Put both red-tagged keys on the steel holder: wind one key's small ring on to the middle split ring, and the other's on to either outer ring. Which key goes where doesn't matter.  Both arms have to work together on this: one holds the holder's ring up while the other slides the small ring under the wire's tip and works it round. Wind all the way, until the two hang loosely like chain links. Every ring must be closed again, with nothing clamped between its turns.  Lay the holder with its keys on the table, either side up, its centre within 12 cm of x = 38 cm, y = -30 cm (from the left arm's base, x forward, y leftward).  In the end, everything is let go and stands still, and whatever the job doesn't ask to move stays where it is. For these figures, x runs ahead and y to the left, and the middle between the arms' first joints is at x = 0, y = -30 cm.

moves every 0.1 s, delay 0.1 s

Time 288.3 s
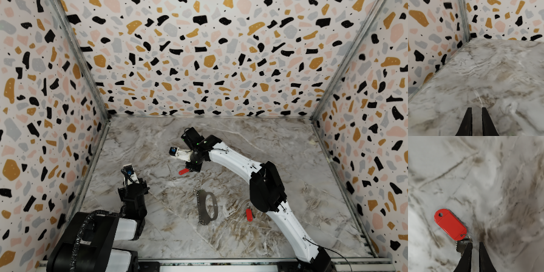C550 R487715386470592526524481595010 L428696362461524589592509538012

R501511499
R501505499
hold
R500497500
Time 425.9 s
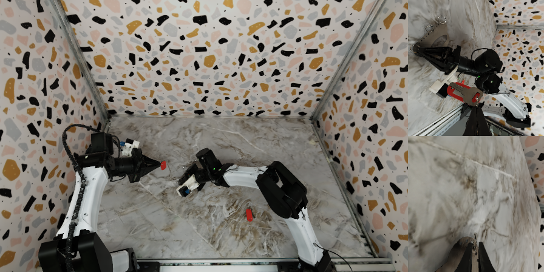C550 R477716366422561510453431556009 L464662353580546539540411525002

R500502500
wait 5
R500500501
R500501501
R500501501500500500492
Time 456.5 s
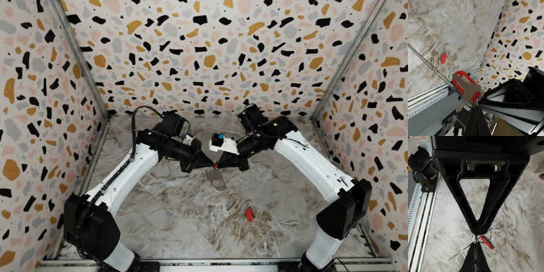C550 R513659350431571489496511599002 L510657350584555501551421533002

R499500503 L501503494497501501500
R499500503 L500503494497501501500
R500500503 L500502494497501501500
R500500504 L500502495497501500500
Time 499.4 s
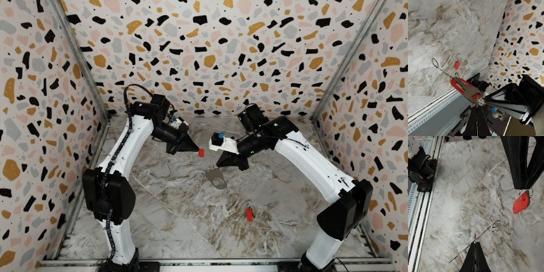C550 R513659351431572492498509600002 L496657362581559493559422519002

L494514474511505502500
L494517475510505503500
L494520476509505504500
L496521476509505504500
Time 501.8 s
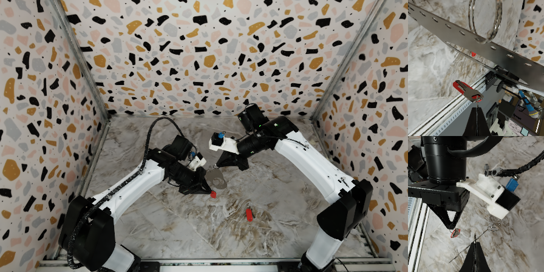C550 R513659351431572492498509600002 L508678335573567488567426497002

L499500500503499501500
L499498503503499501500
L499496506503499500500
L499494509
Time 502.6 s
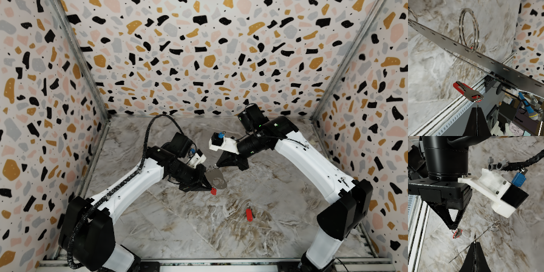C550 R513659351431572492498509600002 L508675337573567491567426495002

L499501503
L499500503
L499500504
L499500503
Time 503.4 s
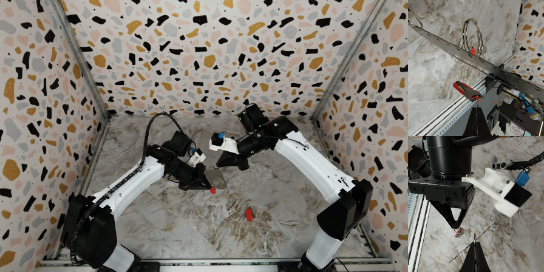C550 R513659351431572492498509600002 L508676338573568491568427495002

R506502501500502500500 L497502501501496499500
R512504502500505500500 L495504503501493498500
R520505504501508500500 L492506504502489498500
R524502508503511501500 L491506505502487497500
R527501511504513501500 L491504507504486496500
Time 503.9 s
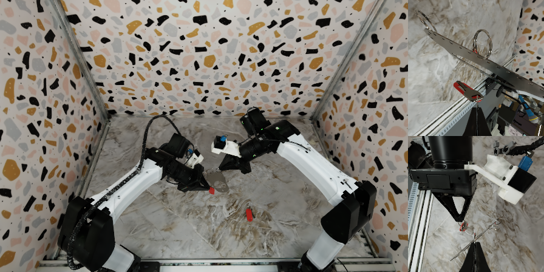C550 R518662350431572493502512599002 L506678338574567495567426499002

R528503513505514500500 L492504509504485496500
R530506514505515499500 L492504509504485496500
R532508516505516499500 L493504510504485495500
R534508517505517499500 L492503511505484495500
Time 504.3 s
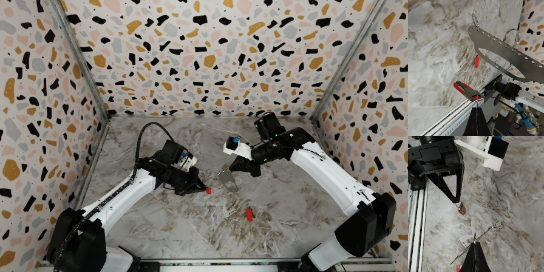C550 R527664351431572503516511598002 L504680339575565506565424505002

R535508517506518499500 L492503511505484495500
R536508517506518499500 L492502511505484495500
R537508517506519498500 L492502512505484495500
R537508518506519498500 L492503513505484495500
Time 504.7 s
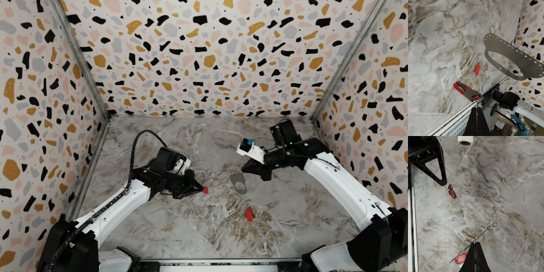C550 R540668353434573518535508593002 L501683340575563519562422513002

R537508518506519498500 L492502513505484495500
R536509518506518498500 L492502513506484495500
R535508518506517498500 L491501513506484494500
R534508518506517498500 L491501512506484494500
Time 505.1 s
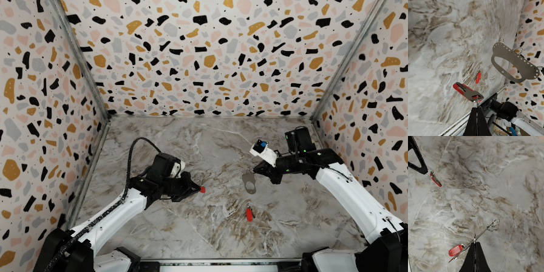C550 R551672355439573530550506586002 L498685342574561529558421518002

R533507517505516498500 L491500513506484494500
R531506516505515498500 L491499513507484494500
R530505516505514498500 L491499513507484494500
R517509516505513498500 L494497511506488495500
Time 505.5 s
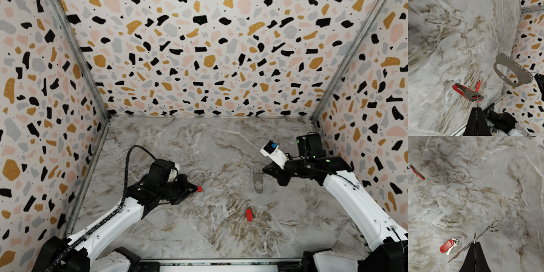C550 R559675357443573539560505580002 L495688343571559539554419523002

R504512517505512498500 L497494509505491496500
R489511517504509497500 L499492508505494496500
R479507518504506497500 L499494506504496496500
R475504520503506497500 L500495504504497497500
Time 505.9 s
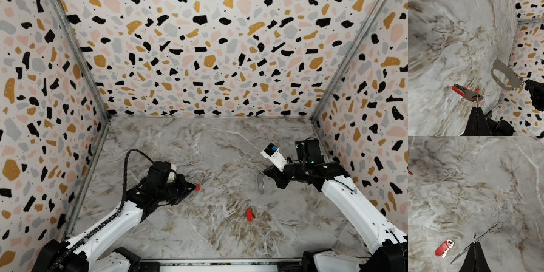C550 R557679357447573542565503576002 L495687345570557544552418525002

R475507521501506496500 L500496503504497497500
R475508522499506494500 L500496502503498498500
R475504523500506493500 L500496502503499498500
R474501524500506492500 L501497502
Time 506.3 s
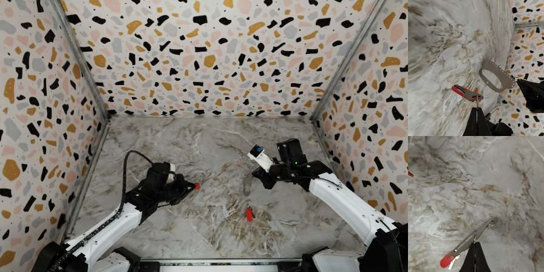C550 R547683358450578538565504576002 L494686346570555547550416524002

R475505521499506491500
R477510518497506490500
R479514515495506489500
R481518512493506488500
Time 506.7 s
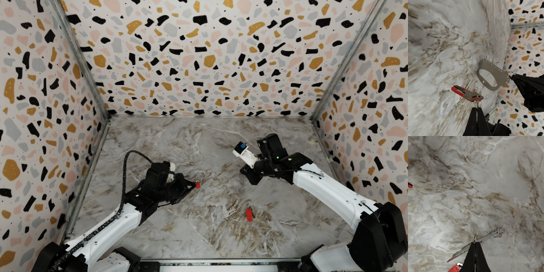C550 R536685361455582535565503576002 L494686346570553548549416522002

R482521509492506486500
R483524507491505485500
R484525506491505485500
R488526505490505484500
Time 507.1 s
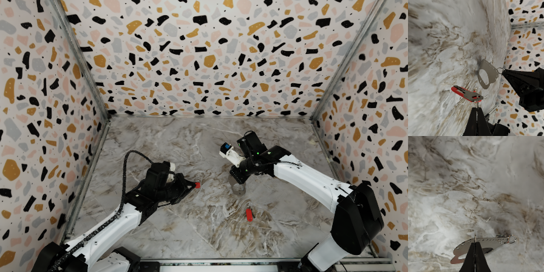C550 R528691362465590527565503576002 L494686346570553548549416522002

R493525504490504485500
R497522503491504485500
R503516503494503488500
R503514502495503489500
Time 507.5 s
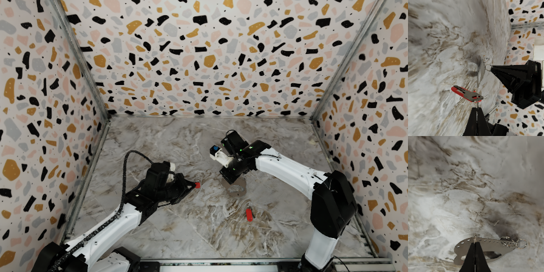C550 R523697362476595518567503574002 L494686346570553548549416522002

R503513502496502490500
R501514504496502491500
R501515503496502491500
R502515503496502491500
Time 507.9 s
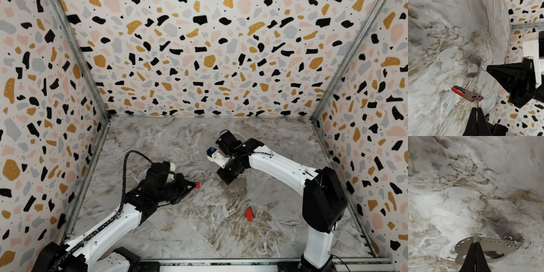C550 R522700361480597513567504574002 L494686346570553548549416522002

R501514503496501491500
R502513503497501491500
R503511503498501492500
R505508503499501493500
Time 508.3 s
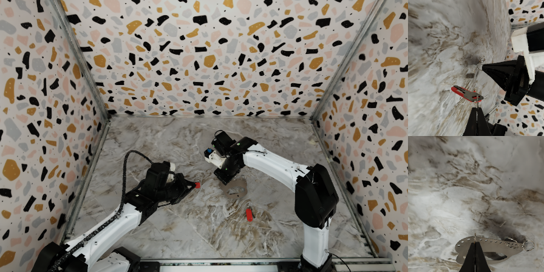C550 R521702361483598510567504574002 L494686346570553548549416522002

R505507504500501494500
R505506504500501495500
R505507504500501495500
R504506504500501496500
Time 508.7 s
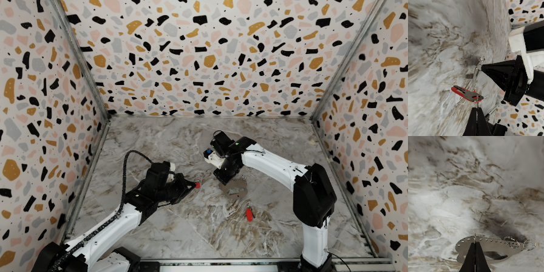C550 R521702361485598510568503574002 L494686346570553548549416522002

R503504503500501497500
R502501502
hold
hold
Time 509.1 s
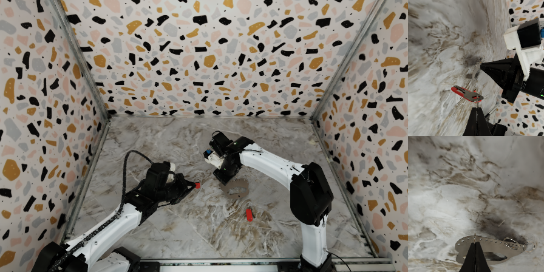C550 R522703362488599510568501573002 L494686346570554547549416522002

hold
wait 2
R499503500498500498500 L502505501499499499500
R497507499496500496500 L504511502498498497500
R496511499494500494500 L506515504497498495500
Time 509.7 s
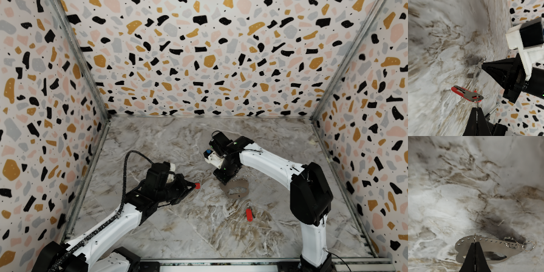C550 R522703363489599509569501573002 L494689345570555546550417524002

R497514496493500493500 L508512506498497493500
R499514494492499492500 L510507509499497491500
R500512493492499492500 L511503510501497490500
R501511493492499492500 L511502510501497490500
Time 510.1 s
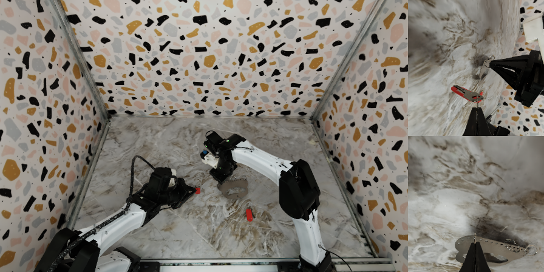C550 R520707363495600503568501573002 L495697346570556544547417531002

R502510493492500492500 L511499509501497491500
R503508492493500493500 L511496509502497491500
R504506492494500494500 L509492508503498492500
R504505492495499494500 L507493507502498493500
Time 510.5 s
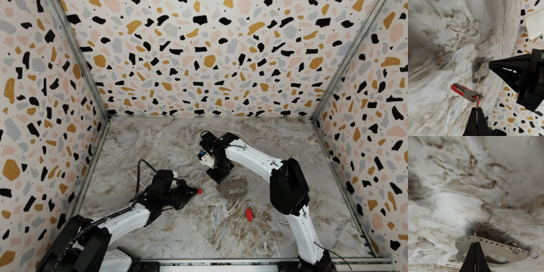C550 R519710363500600498569501573002 L497700347572553545542415533002

R503505493494499494500 L507495506502498494500
R503507494494499494500 L507497506501498494500
R504508493493500493500 L507500505501498494500
R505506492494500494500 L506497505501498494500
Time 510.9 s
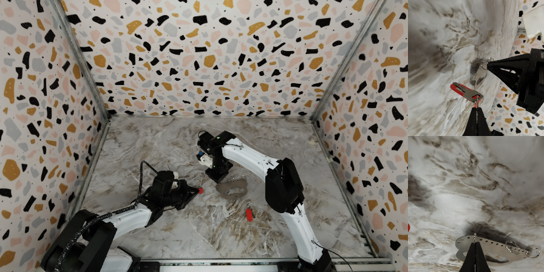C550 R518711364504600494569501573002 L498702348572552546539415535002

R505504492495499495500 L506493505502499495500
R505502491497499496500 L505490505502499495500
R505502492497499497500 L505490504502499496500
R504502493498499498500 L504491504502499496500
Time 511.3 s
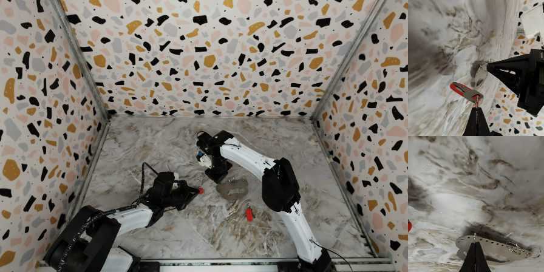C550 R519711363506600493569501573002 L498702348573551546538414534002

R504502494498499498500 L504492504502499497500
R504502495 L503493503502499498500
R503502496 L502496502
R502502497 L501497502
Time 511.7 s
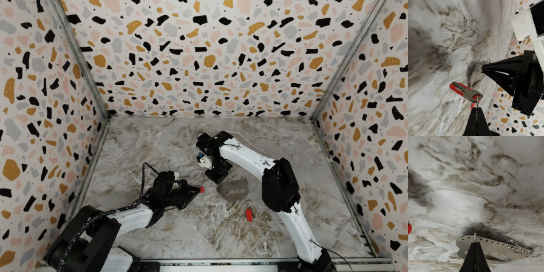C550 R520712362507599491569501573002 L499701348574548547536413534002

L500498502
L500499502
L499499502
L499499502
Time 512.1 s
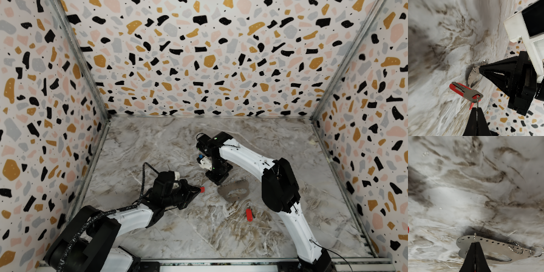C550 R520712362508599491568501573002 L499701349574548547535413534002

L499499502
hold
hold
hold
hold
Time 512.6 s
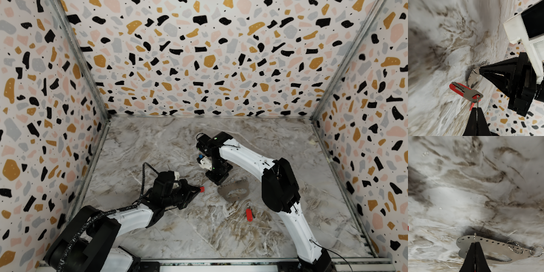C550 R520712362508599491568501573002 L499701349574548548536413534002

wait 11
R500501500499500499500
R500502500498501498500
R500504501497501497500
R500506501496500497500
R501512499495500495500
R504514497494500494500
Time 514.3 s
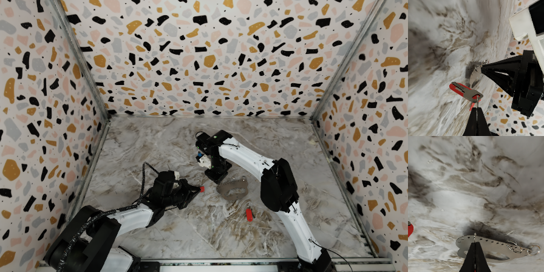C550 R519712363508599491568501573002 L499701349574548547536413533002

R504512497495501495500
R504508497496501496500
R503506497497501497500
R502505498497501497500
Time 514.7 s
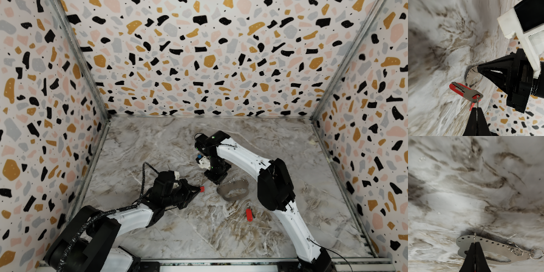C550 R519713362510599488568501573002 L499701349574548548536413533002

R502506498497501497500
R502506498498501498500
R503504497
R502502498
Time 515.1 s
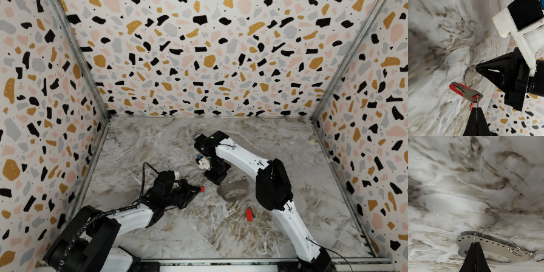C550 R519714362512598487568502573002 L499700349574548548536413533002

R502501498
R502501498
R501501499
hold
hold
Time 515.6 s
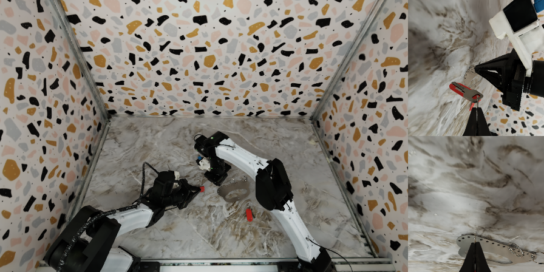C550 R520715362513598486568502573002 L499700349574548548536413533002

hold
R500499501500500500514
R500499501500500500507
hold
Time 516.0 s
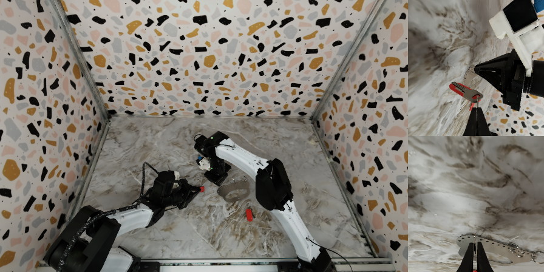C550 R520715362513598486569502573010 L499700349574548548536413533002

hold
hold
R499499501
R499499501
R500500501506501506500
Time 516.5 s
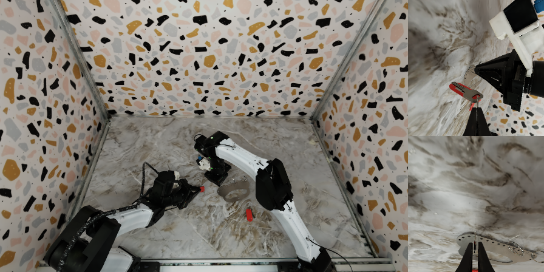C550 R520715362513598486569502573007 L499700349574548548536413533002

R500500500512502511500
R500498501517502516500
R491487511524502523500
R484487517527501526500
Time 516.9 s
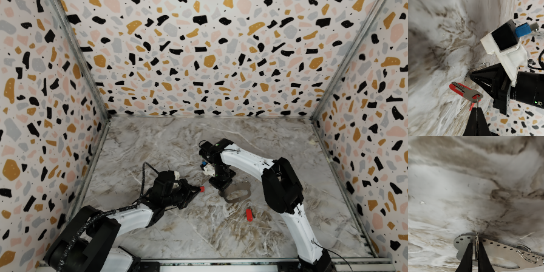C550 R525717357507599492569501572007 L499700349574548548536413533002

R483490519526501527500
R482490520526501527500
R482489521527501528500
R481486520527500528500
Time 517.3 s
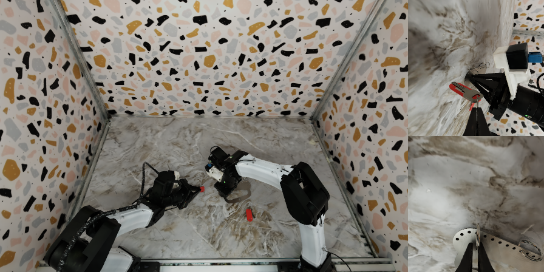C550 R526719356488598513569499572007 L499700349574548548536413533002

R481485520527500529500
R482486519526500528500
R483486518526500528500
R484487517526500527500
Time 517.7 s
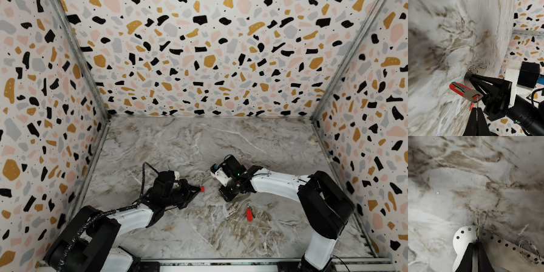C550 R525718357470591530570499572007 L499700349574548548536413533002

R486488515525500527500
R487488513524500526500
R490489511523500525500
R492490508523500524500
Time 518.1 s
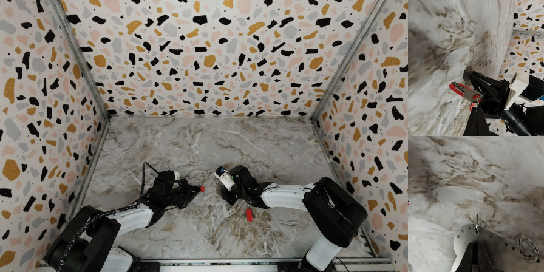C550 R523718359450571549570499572007 L499700349574548548536413533002

R494490506523500524500
R494491506522500524500
R496491505522500524500
R498492502516500517500
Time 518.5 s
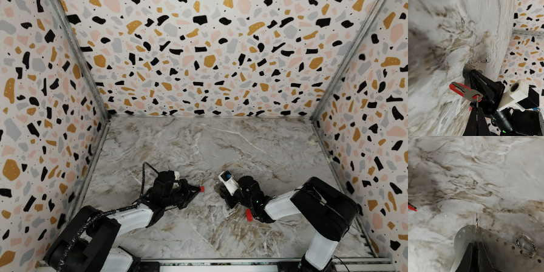C550 R521718360439550561570499571007 L499700349574548548536413533002

R501492500510500511500
R502493498504499506500
R502494498503499504500
R502494498503500504500
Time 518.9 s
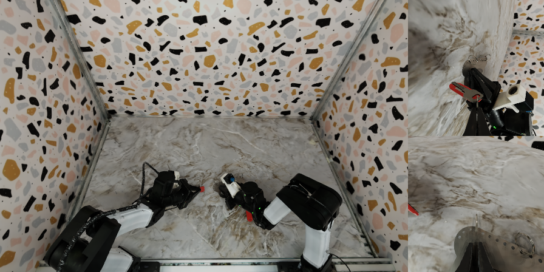C550 R521717361436543563570500571007 L499700349574548548536413533002

R502494498503500504500
R501494499502500503500
R500494501502500503500
R499494502
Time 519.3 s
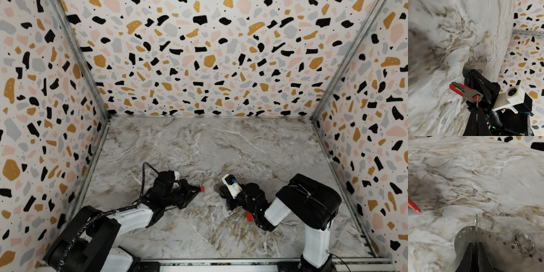C550 R521717360435542564570500571007 L499700349574548548536413533002

R498494502
R498494502
R498494502
R498495502
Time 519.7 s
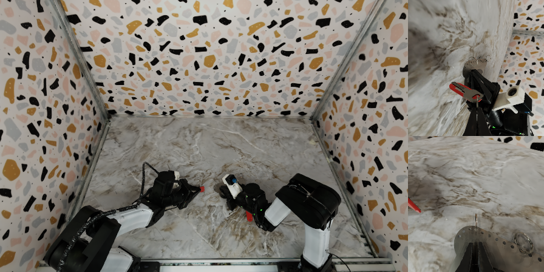C550 R521717360435541564570501571007 L499700349574548548536413533002

R498496501
R499497501
R499498501
hold
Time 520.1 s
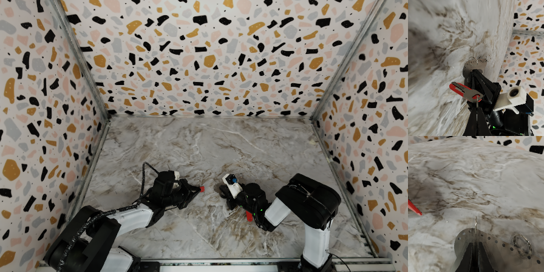C550 R521716360434539564570500571007 L499700349574548548536413533002

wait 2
R497499502
R495499504
R494499507
R493499509
R493501509
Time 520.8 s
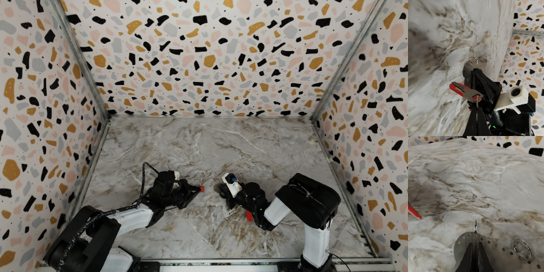C550 R520715362434538565570500571007 L499700349574548548536413533002

R493503508500500499500
R493505507
R493505507
R495503506
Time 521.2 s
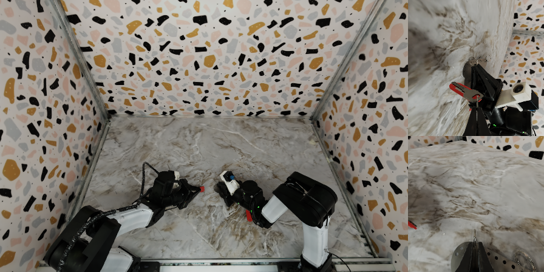C550 R518715364434537565570500571007 L499700349574548548536413533002

R497502504
R499504501
R499505501
R499505501
R499504501
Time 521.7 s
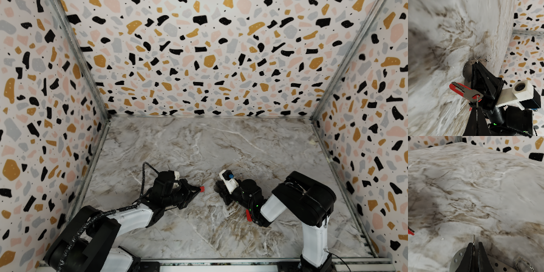C550 R517715365434537565570500571007 L499700349574548548536413533002

R499504501
R500503500
hold
hold
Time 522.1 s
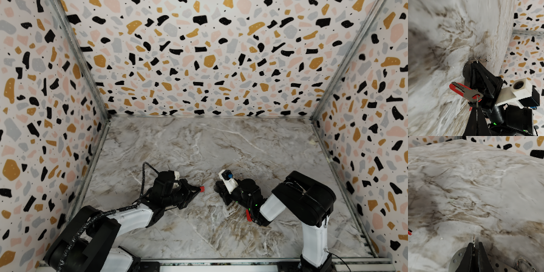C550 R517716365434538565570500571007 L499700349574548548536413533002

hold
hold
hold
R499499500500500501493
R499499500500500501493
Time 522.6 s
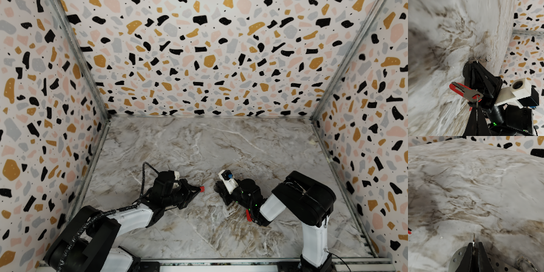C550 R517716365434539565570500571003 L499700349574548548536413533002

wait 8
R500499500 L500501501
R500500500 L499501502
R500500499498500501499 L498501505
R500501499497500501499 L497501507499500501500
